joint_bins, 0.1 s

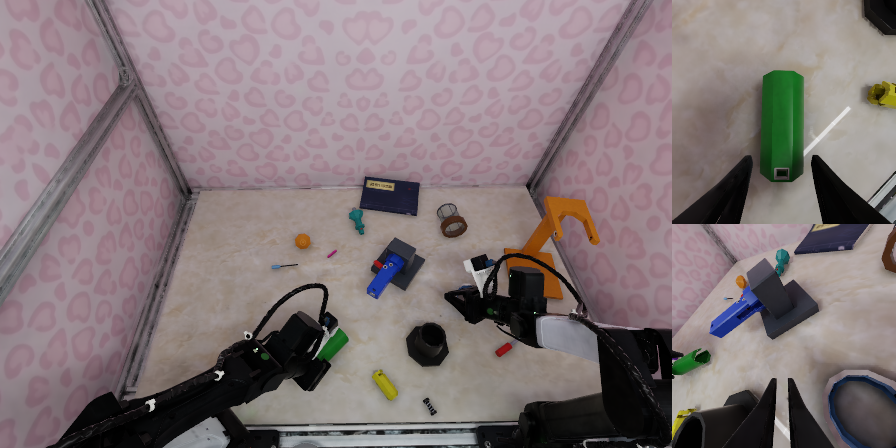R joints -1 83 24 14 -41 -3, 311 -201 67, 55 64 -54, 48 -76 -43, 12. L joints -44 61 23 -23 0 0, 172 134 44, 34 -34 -88, -69 -72 1, 62. Camera -108 85 871, 63 -1 -78, -1 -100 0

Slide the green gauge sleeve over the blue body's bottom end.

128 128 128 128 128 128 31 128 130 126 132 128 128 170
